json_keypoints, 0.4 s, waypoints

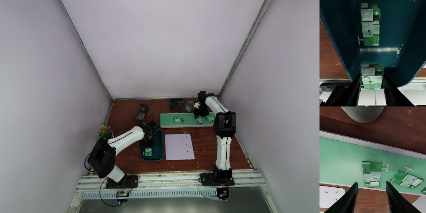R 450 -286 70, 1 0 -100, 21 -98 0, 55. L 193 137 89, -7 1 -100, -1 -100 -1, 44. Camera -106 35 898, 64 1 -77, -2 -100 -3
{"right": {"points": [448.8, -286.2, 189.7, 441.5, -249.4, 69.7, 457.5, -322.9, 69.8]}, "left": {"points": [200.6, 135.9, 208.6, 192.4, 105.5, 88.6, 192.9, 169.0, 89.3]}}

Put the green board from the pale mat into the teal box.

{"right": {"points": [448.8, -286.4, 189.3, 442.2, -248.7, 69.3, 457.6, -323.6, 69.3]}, "left": {"points": [200.0, 138.2, 169.8, 191.2, 109.5, 49.7, 191.4, 170.8, 50.6]}}
